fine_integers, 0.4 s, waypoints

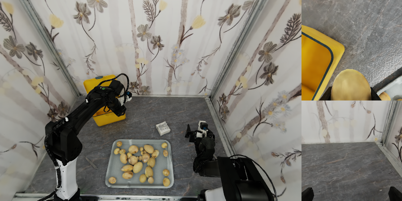R 366 -327 131, 98 -10 -15, -10 -100 1, 95. L 447 139 168, 29 -11 -95, -65 -75 -11, 44. Camera -44 -50 803, 68 0 -73, 1 -100 1
36630,-32690,13097,23268,-1009,19992,9480,44721,13875,16786,-28946,11096,-5008,4411

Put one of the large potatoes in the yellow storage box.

36631,-32691,13115,23262,-1011,20000,9480,53641,21021,17246,-30190,6093,-7155,3905
